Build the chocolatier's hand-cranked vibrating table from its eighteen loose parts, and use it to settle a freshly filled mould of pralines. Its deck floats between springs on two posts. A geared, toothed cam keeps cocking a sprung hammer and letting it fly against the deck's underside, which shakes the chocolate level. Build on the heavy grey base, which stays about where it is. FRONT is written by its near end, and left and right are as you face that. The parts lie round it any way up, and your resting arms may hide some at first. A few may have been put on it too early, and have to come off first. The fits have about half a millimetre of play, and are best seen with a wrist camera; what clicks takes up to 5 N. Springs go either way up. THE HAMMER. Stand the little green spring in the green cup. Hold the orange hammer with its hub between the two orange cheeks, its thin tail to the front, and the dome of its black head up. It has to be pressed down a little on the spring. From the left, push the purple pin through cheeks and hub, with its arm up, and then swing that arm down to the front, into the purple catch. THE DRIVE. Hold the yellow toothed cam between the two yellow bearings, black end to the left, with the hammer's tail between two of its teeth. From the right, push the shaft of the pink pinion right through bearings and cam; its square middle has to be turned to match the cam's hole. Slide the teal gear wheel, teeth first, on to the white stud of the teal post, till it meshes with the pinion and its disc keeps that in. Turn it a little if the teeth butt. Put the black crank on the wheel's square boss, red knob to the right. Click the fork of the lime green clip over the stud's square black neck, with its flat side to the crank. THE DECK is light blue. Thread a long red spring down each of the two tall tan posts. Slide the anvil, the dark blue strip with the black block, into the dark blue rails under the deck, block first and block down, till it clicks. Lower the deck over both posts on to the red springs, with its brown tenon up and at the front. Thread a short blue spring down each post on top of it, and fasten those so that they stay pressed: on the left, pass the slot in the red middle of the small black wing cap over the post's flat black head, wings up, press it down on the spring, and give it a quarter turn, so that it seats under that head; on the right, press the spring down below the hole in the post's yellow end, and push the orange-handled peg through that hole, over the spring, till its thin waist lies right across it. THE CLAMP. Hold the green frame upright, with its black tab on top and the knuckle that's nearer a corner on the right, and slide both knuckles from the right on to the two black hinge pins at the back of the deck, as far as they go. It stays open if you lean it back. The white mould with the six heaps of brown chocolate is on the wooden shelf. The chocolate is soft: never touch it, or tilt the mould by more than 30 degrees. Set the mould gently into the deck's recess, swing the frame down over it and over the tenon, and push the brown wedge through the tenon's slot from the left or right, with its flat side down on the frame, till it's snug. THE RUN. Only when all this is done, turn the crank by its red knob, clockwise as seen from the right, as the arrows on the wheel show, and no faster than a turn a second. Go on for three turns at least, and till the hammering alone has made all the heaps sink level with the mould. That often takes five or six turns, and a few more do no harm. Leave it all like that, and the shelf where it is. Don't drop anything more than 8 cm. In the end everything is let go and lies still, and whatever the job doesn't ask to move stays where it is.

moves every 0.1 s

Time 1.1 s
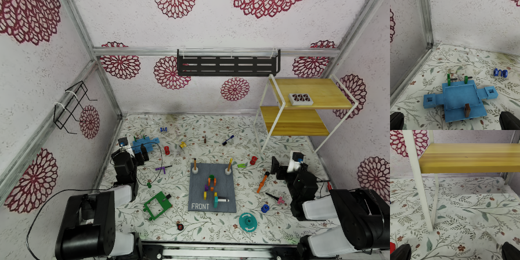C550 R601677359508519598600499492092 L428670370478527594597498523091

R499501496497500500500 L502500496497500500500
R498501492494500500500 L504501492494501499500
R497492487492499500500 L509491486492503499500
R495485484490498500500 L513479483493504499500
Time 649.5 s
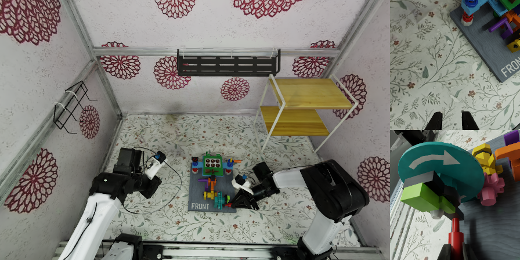C550 R539696312412540473496550586014 L465662325533585542578501437018

R499488463496502502490
R497482469496503501490
R496475475495504501490
R495472482495504501490
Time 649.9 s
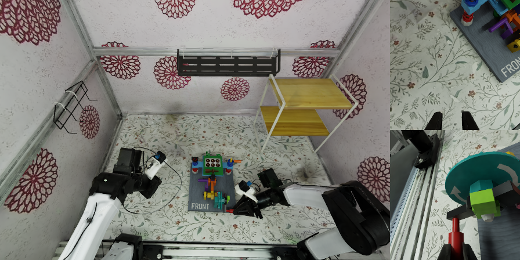C550 R539690305411540480501547588014 L465662325533585542578501437018

R495469491495505501490
R495469499496504500490
R496467508496503500490
R497467517498503500490
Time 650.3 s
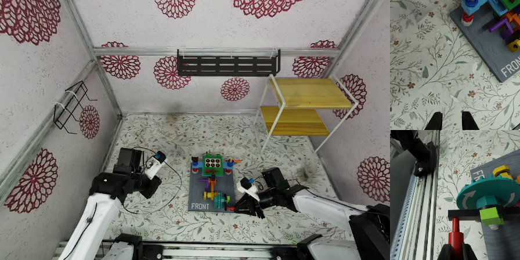C550 R539683306411543485509548587014 L465662325533585542578501437018

R498471526499502499490
R499473535502501499490
R500480542504500499490
R501491544505498498490
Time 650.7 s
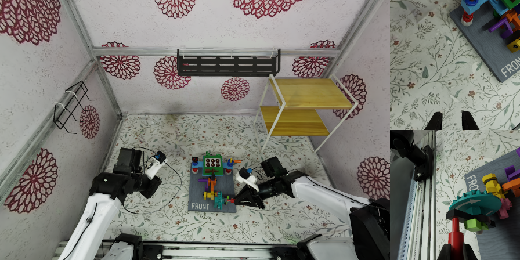C550 R539677313413547484513553584014 L465662325533585542578501437018

R502502545507497498490
R503511542507496497490
R504521540509496497490
R504526531507494498490
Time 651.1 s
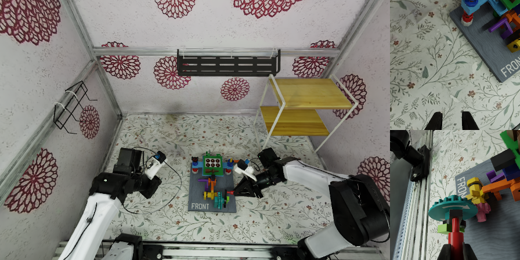C550 R540680321414547479510555583014 L465662325533585542578501437018

R505535526508494497490
R505538516506493498490
R504539502504493498490
R503537493503493500490
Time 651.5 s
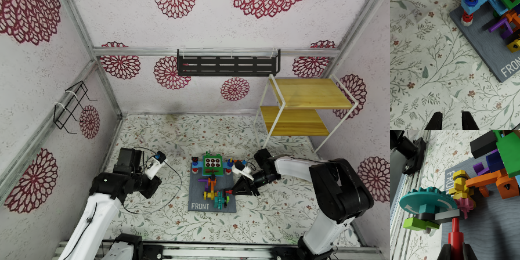C550 R540688324414545475503553585014 L465662325533585542578501437018

R503536482501494500490
R504538473499495499490
R502528465498496500490
R502523456495496500490
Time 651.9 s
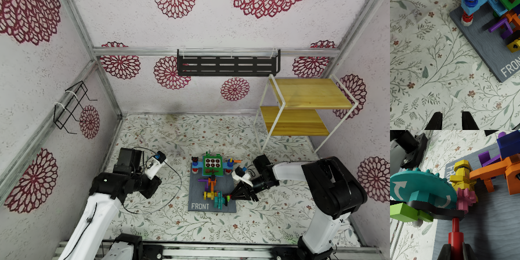C550 R539694321413542476499548588014 L465662325533585542578501437018

R501513450493497500490
R500499455494500502490
R499488465497503502490
R497483470497504501490
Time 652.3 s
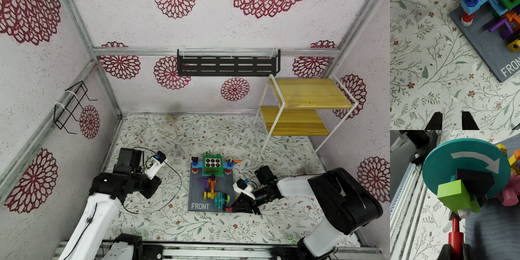C550 R539694308412540476498547588014 L465662325533585542578501437018

R496476474494504502490
R495473481494504501490
R495469491494504501490
R496467499496504501490
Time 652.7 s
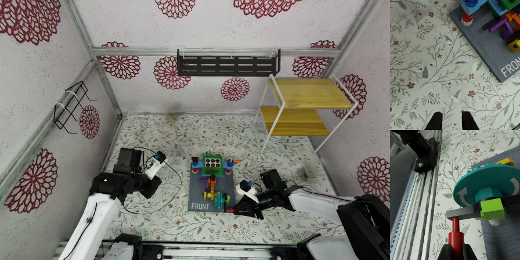C550 R539686305411542483506547588014 L465662325533585542578501437018

R496467508497503501490
R497466516498503500490
R498470525498502499490
R499472534501502499490
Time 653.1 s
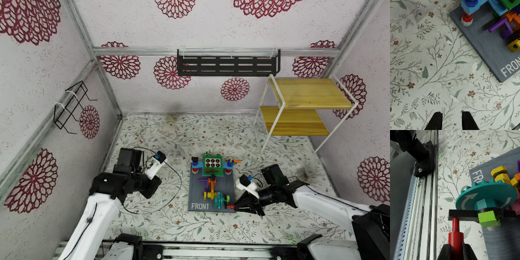C550 R539680308412546484511550586014 L465662325533585542578501437018

R500478542504501499490
R501489544505499498490
R502500547507498498490
R503510545508496497490
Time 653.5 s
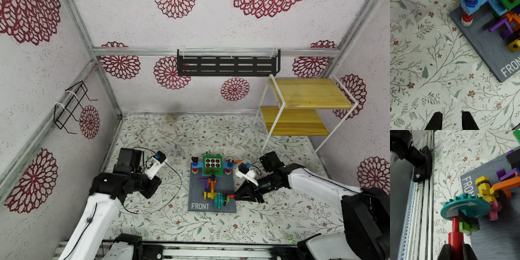C550 R540678317414548482512554583014 L465662325533585542578501437018

R504520541509495497490
R504526532508494497490
R504532523506494498490
R504534514505493499490
